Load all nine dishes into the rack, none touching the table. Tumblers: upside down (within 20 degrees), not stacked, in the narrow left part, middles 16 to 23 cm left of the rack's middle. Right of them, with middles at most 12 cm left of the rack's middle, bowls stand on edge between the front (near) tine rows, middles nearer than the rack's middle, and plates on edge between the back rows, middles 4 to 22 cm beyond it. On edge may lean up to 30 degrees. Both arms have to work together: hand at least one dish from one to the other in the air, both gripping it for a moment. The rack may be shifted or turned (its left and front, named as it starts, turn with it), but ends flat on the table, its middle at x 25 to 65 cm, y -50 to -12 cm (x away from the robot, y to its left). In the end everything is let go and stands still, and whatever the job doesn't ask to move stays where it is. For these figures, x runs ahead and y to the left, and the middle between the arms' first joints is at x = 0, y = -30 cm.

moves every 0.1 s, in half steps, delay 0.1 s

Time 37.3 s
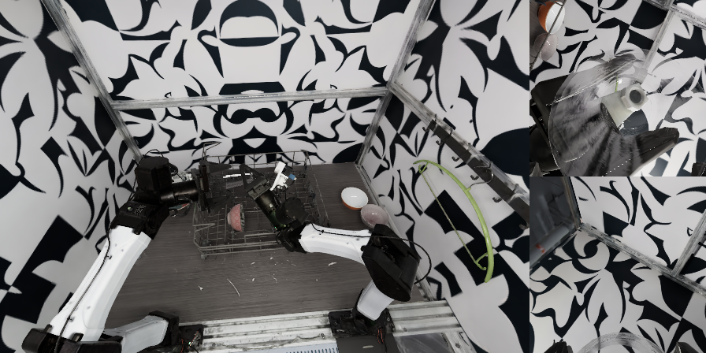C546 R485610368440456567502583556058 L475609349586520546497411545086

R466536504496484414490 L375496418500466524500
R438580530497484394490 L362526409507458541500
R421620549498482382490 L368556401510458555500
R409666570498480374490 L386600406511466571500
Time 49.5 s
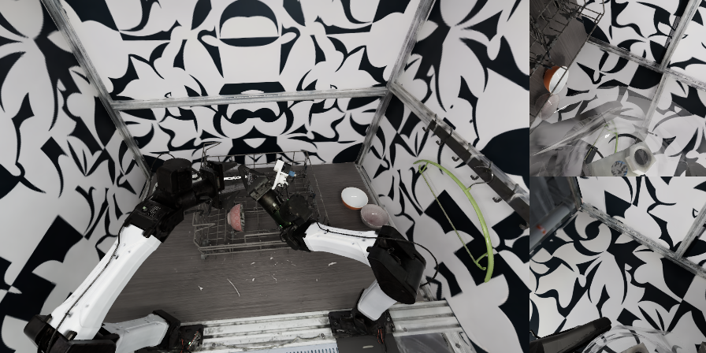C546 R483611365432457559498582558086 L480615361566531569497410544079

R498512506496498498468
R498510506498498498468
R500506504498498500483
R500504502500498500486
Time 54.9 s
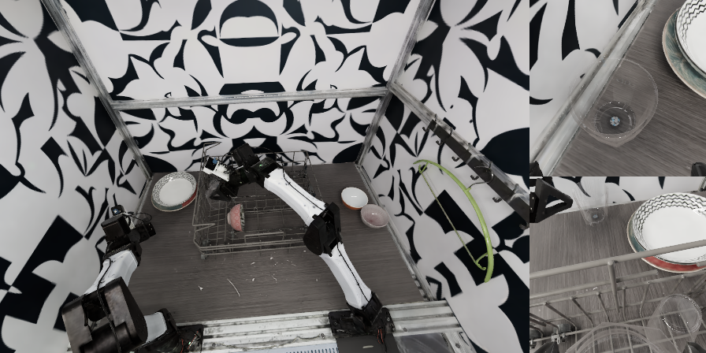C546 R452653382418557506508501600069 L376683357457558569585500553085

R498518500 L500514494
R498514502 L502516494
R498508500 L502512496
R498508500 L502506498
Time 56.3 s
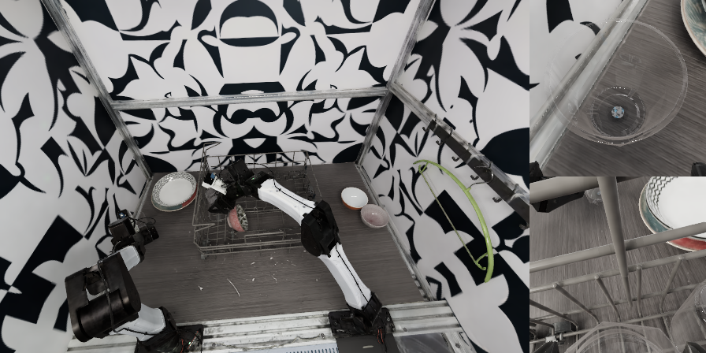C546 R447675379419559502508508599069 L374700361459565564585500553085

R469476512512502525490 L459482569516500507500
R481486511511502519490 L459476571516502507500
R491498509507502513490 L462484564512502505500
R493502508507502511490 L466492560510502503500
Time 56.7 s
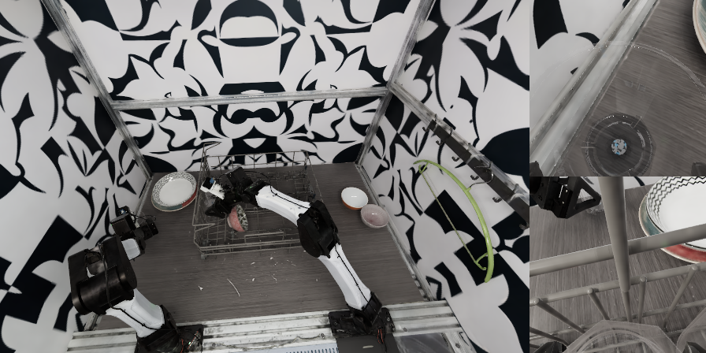C546 R444679380416554503508507599069 L368701369458562566585500553085

R493500508507502511490 L475492542508500503500
R493502510507502511490 L486488529506500502500
R495492508507502509490 L493484518506500502500
R495486508506502506490 L495482518506502500500
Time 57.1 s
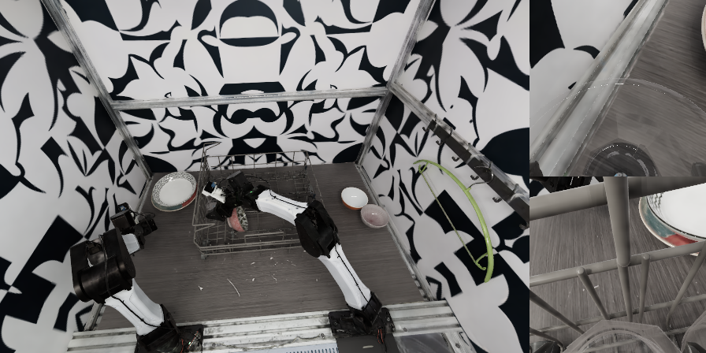C546 R443682380414551504508506600069 L366702372458562566585501553085

R498486506504502504490 L493482516506502500478
R498486506504502504490 L495482518506502500478
R500486506504502504490 L495488514504500500485
R500486506504502504490 L497492510504500500486
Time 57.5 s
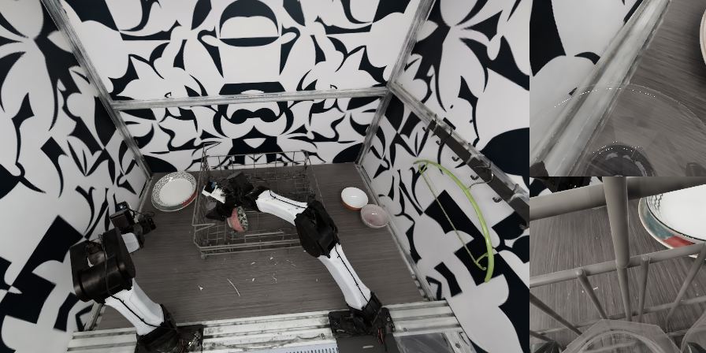C546 R443682380414551504508506600069 L365701374457560567585501553079

R498486506504502504490 L500496506502500500486
R500486506506502504490 L502496502
R500486506 L502496502
R500486504 L500496502
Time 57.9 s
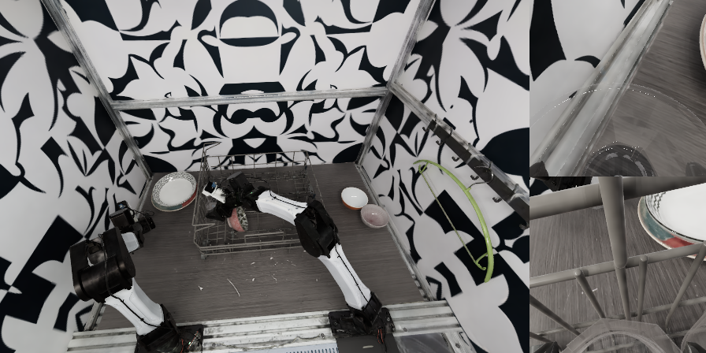C546 R443682380414550504508505600069 L365700374457560567584500554079

R500486504 L500496502
R500488504 L500496502
R500488504 L500496502
R500488504 L498496500
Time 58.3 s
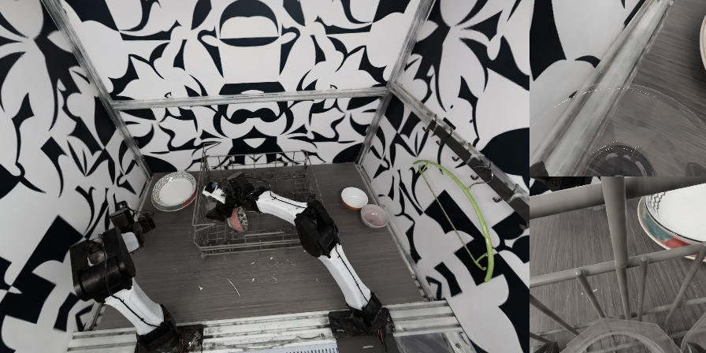C546 R443682380413550505509505600069 L365700374457560567584500554079

R500488504
R500488500
R500488498
R500488498
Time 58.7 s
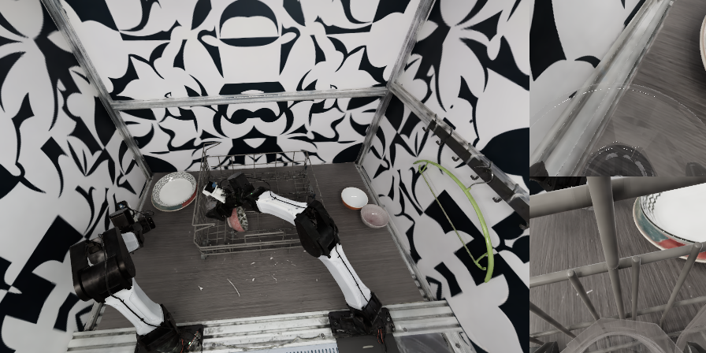C546 R443682381414550506510504599069 L365700374457560567584500554079

R500490498
R500490498
R500490498
R500490498
R500492498
R500494498
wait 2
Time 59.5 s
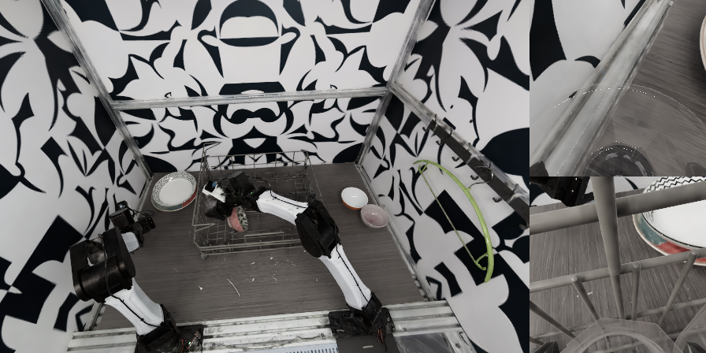C546 R443681381413549507510503599069 L365700374457560567584500554079

hold
R498500498498498500514 L502472500
R498500498498498500508 L502448498
R498500498498498500505 L507406490
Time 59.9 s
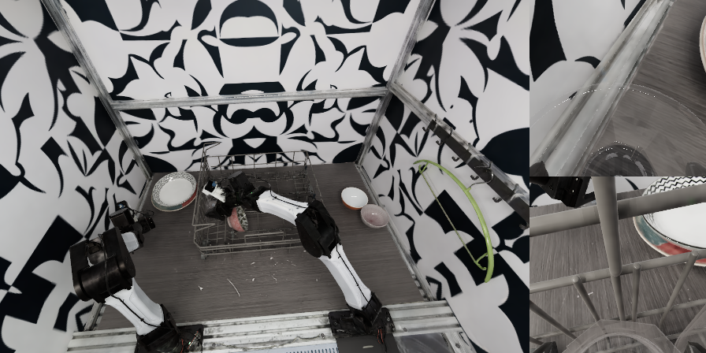C546 R442679381413548506509503600079 L365699374457560567584500554079

R502512498 L511374483
R520500497496502494500 L556376474487496483490
R536480498496502494500 L598398466474494468490
R550456495496502496500 L636424475475494452490
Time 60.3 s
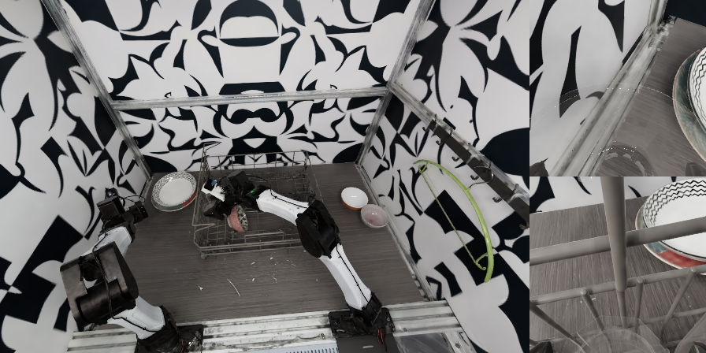C546 R443677380412548505508503600076 L369672375457556571584497554079

R561444494 L652444476480492445490
R571424491482522507500 L646454478490488441490
R573414481467540514500 L640446481498486442490
R566396470458556531505 L637428485506486440490
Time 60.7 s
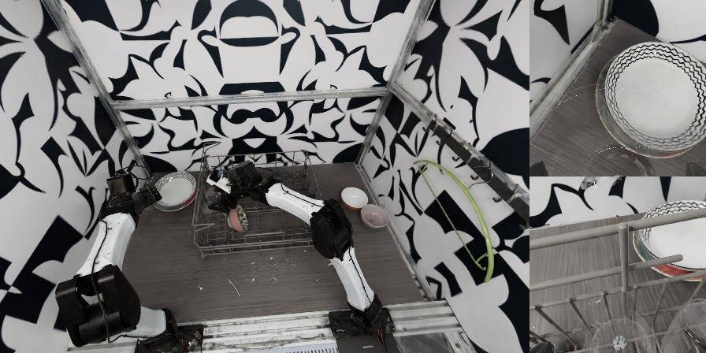C546 R453661378411545509513507599076 L393657378474564572583476551079

R556366478461570550505 L635412489514488441490
R546354477465572568507 L635404487516490437490
R538348478471570580500 L637406483516494435490
R545362479470562588500 L642412475515496431490
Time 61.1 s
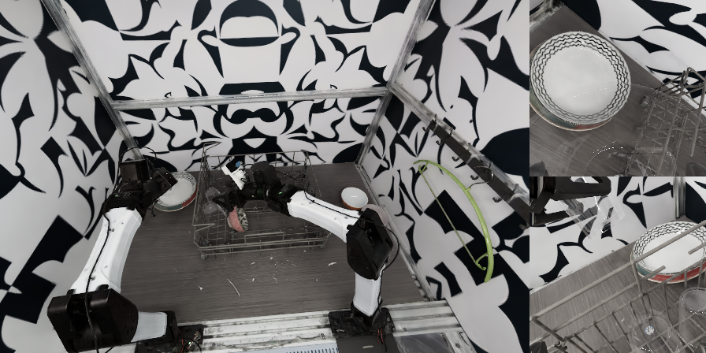C546 R462638369408524530536529589084 L416639379490559580572449547079

R555376482468558596500 L646416470511500427490
R576406479463546600500 L651424460507502422490
R586424474461538606500 L651426454503504420490
R598454468459524606500 L656438444497506418490
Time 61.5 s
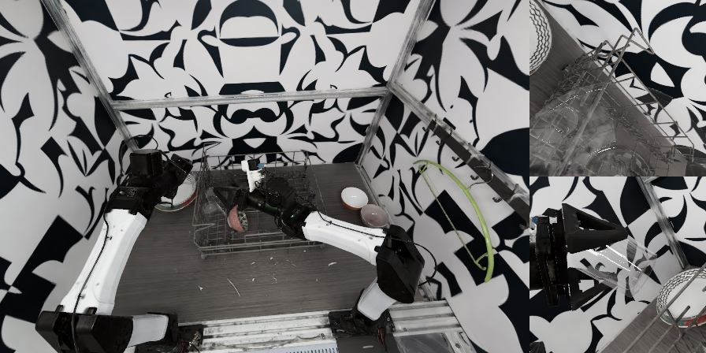C546 R471623361413491548535557575084 L441623376513550585550422538079

R605472465459516606500 L658446440492508415490
R598488468466508592500 L657466436486510415490
R588492472471504578500 L654478438481512417490
R561490486480502555500 L628494450481508429490
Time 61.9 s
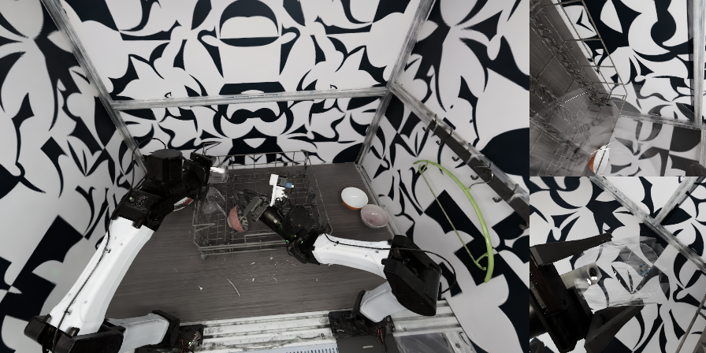C546 R484622354424466555510579561084 L467614366540542582520409537079

R538490497488504535500 L603510461480506441490
R520496503493504522500 L557518482485500461490
R510510507493504510500 L526514494489498477490
R505522508492504503500 L506504500495496488490
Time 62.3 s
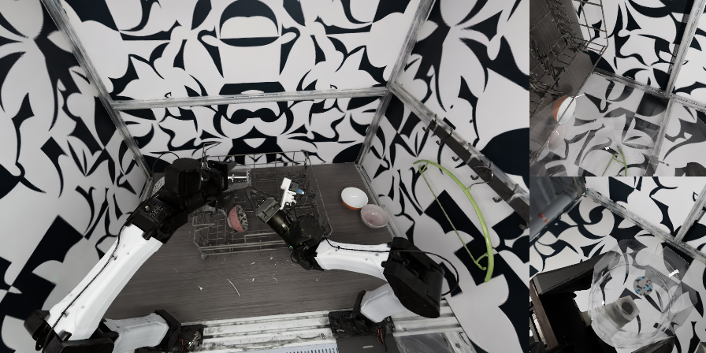C546 R488617352430455556497580560084 L480615361551537577499410544079

R501528510492504499500 L502502498498498494490
R499528510492504497500 L502506498
R495524508494504498500 L502506498
R494518506 L502508498
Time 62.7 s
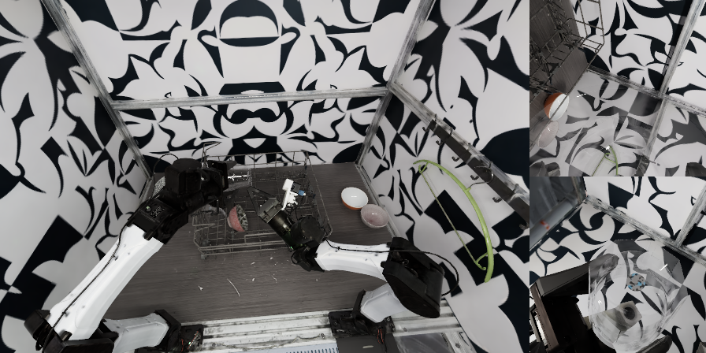C546 R489618353432456558497582558084 L480614361552536578497410543079

R494516506 L502510498
R496512504 L502508498
R498506502 L500504498
hold
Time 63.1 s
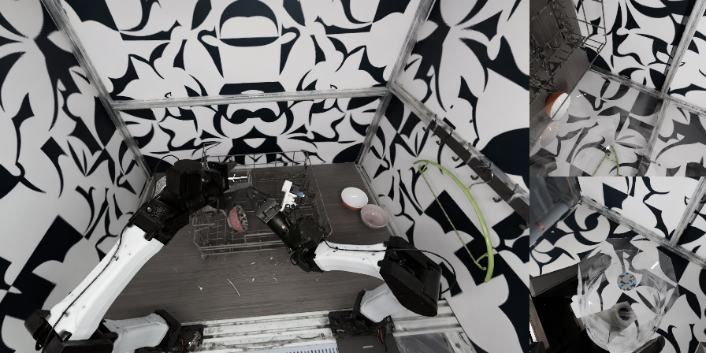C546 R489620353432457559498582557084 L480615361552537577497410544079

hold
R489494519
R480484537
R475470550
R476452555
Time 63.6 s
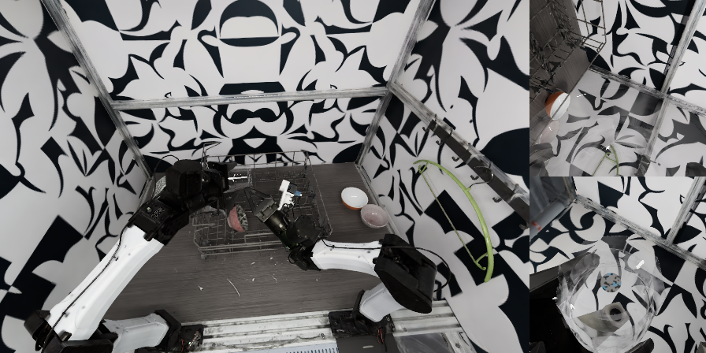C546 R486621357432459560499583556084 L480615361552536577497410544079

R479448551
R475452548
R478472533500494498500
R485486519498494496500
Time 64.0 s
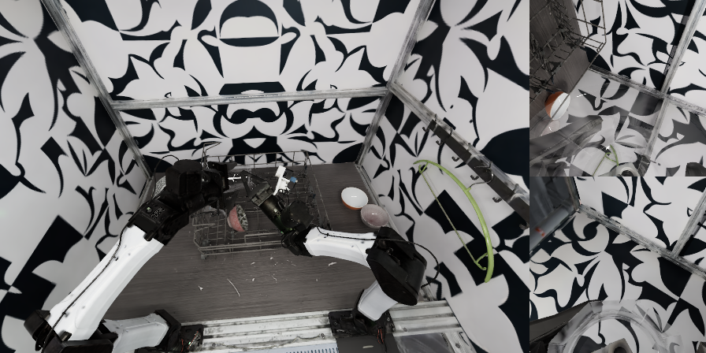C546 R484613365433456560498582557084 L480615361552536577497410544079

R490496505498494496500
R494492504
R498488504502498498470
R498488504502498500470
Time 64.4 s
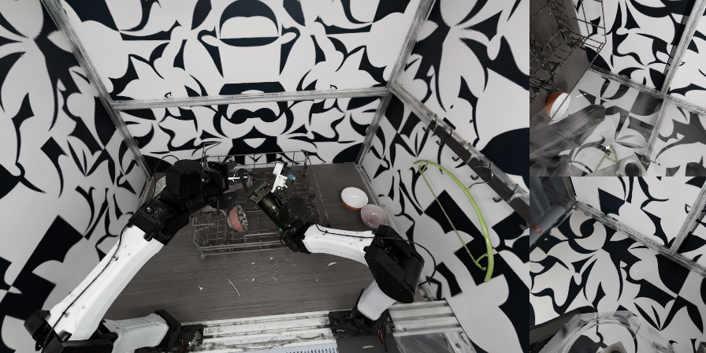C546 R482613365431457558497582557071 L480615361551537578497411545079

R500494506500500498483
R501498508498502498487
R501498508498502498487
R502500506498502500487
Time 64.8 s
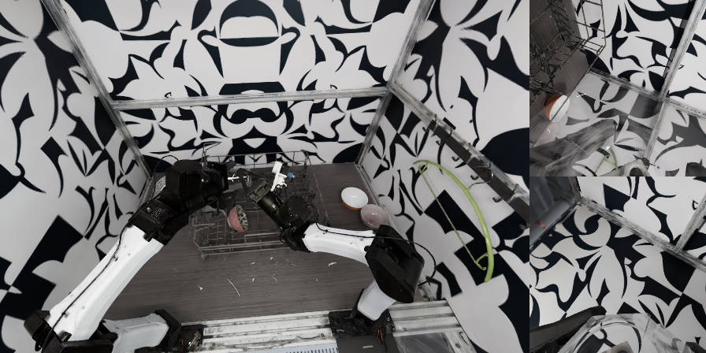C546 R482613365430457557497582558069 L480615361551536578496410544079

R502500506 L504502498
R504502504 L504502498
R502502504 L504502498
R502502504 L504502498
R502502504 L504502498
R502502504 L504502498
R502502504 L504502498
R502502504 L504502498
R502502504 L504502498
R502502504 L504502498
R502502504 L504502498
R502502504 L504502498
R502502504 L504502498
R502502504 L504502498
R502502504 L504502498
R502502504 L504502498
R502502504 L504502498
R502502504 L502502498500502500514
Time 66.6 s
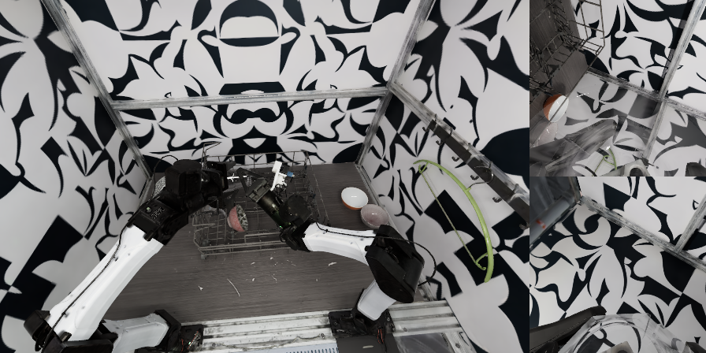C546 R482612365430457557497582558069 L479615362551536578496410544079

R502502504 L504502498500502500508
L502502498498502500507
R495488484506494500490 L487504507496490498500
R494472470512490505490 L479504515496484498500
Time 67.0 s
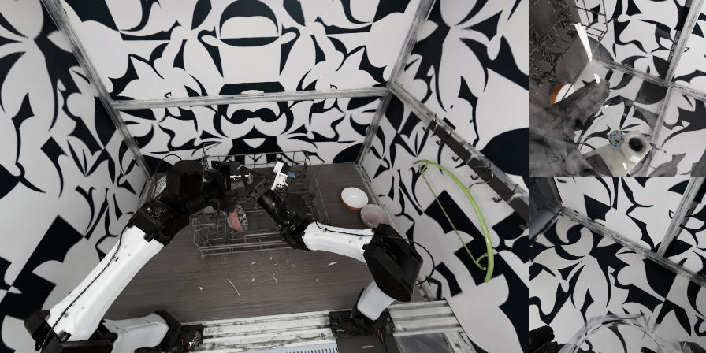C546 R483617370433463565503586552069 L483615359557536574501410543085

R494468468514488505490 L477504515496482498500
R498468472514490505490 L481504513496484496500
R498470474512492505490 L485504511496488498500
R501476480510494505490 L483492485498492498500
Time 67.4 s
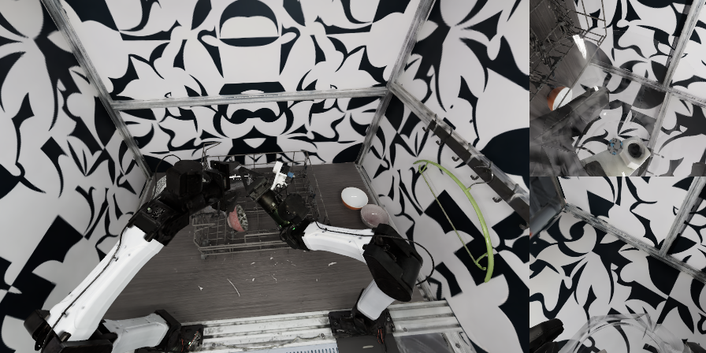C546 R482615368432461561500584554069 L481615360554536576498410543085

R503482486506498502490 L483482459
R505486492 L478472436
R504492496 L477462420
L466460414498502504500
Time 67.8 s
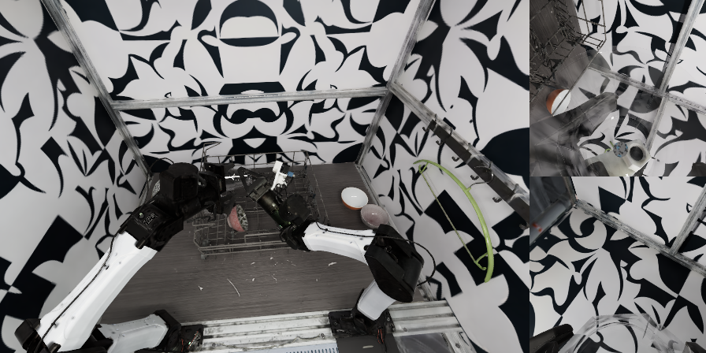C546 R482613366431458559498582557069 L478611353552535578497410543085

R502504504 L456460411493502508500
R500506504 L412490430493502522481
R500506504 L377526446490504535481
R500506504 L361578485493502544473
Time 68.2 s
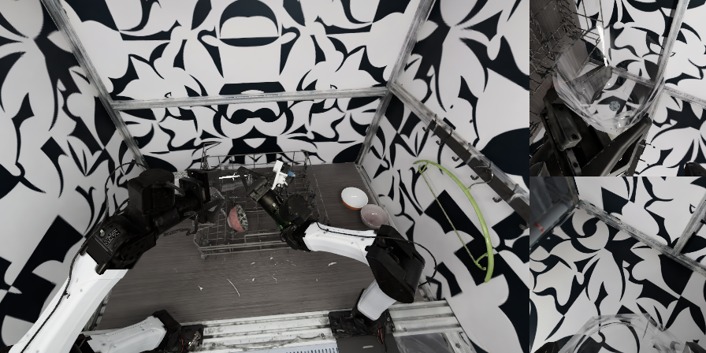C546 R483612366431457559498582557069 L465606344547538580499410544067

R500506504 L377606510497508546483
R478504505503494486490 L404626528499516542478
R457502507508488470490 L413624540503520538487
R423498507516474447490 L412600550512520533484
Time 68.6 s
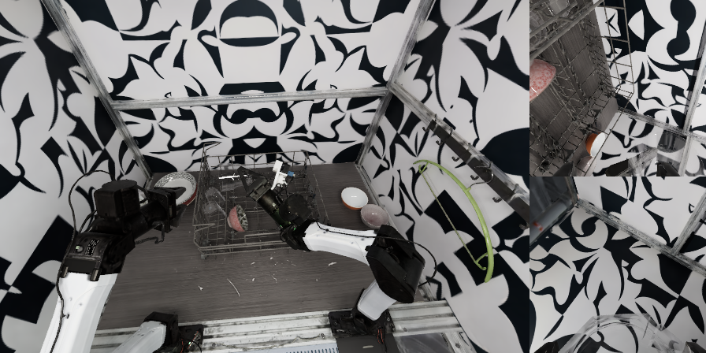C546 R481611366429459557500581558069 L440625347530551581512414550038

R397506505521462425490 L410584562518518529490
R391530505524454409490 L407574570518516525493
R392566501523448395490 L403570576516514525500
R412604500522444387490 L401572580511512521500
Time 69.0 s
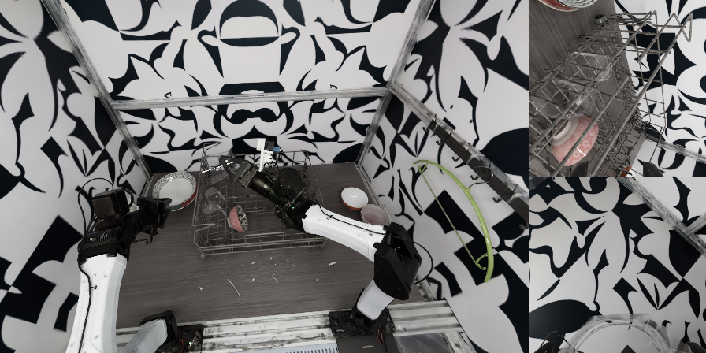C546 R468599366411474537511567573069 L421643357522555580519417552028

R434624500522444383490 L396574581509508519500
R465660518528452384490 L397580579505506516500
R486690531532458384490 L397588577503504514500
R491734521539452394490 L399596575499502512500
